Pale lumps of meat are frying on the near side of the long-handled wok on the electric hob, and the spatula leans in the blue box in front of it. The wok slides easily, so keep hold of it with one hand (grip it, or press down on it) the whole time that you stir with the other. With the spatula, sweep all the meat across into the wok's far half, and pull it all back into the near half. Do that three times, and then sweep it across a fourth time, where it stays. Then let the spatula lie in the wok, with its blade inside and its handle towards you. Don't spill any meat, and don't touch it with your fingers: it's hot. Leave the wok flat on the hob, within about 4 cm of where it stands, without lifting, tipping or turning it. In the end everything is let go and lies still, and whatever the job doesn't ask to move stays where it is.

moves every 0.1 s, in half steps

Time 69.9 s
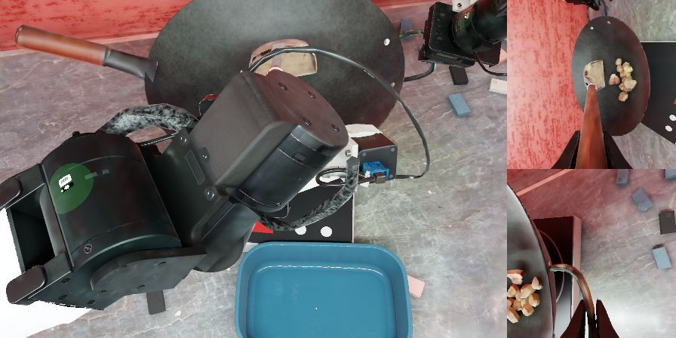C560 R554639377474587542595531493008 L497594320521556581501582443020

L517542571506500529490
L516534557504502524490
L516542551500502520490
L514544549497502518490
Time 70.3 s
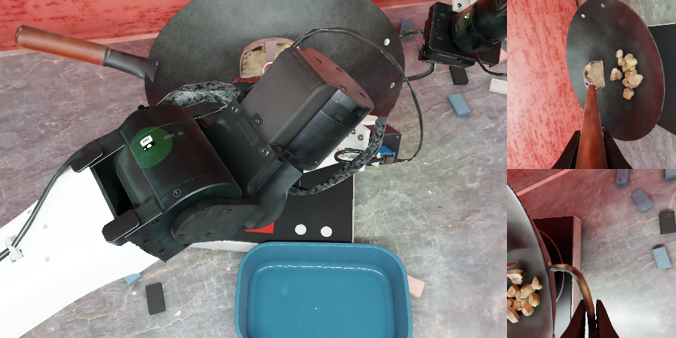C560 R554639377474587542595531493008 L499602330512558580491581442020

L512552555495502516490
L513544541495502512490
L505548510486504505490
L497552482478504496490
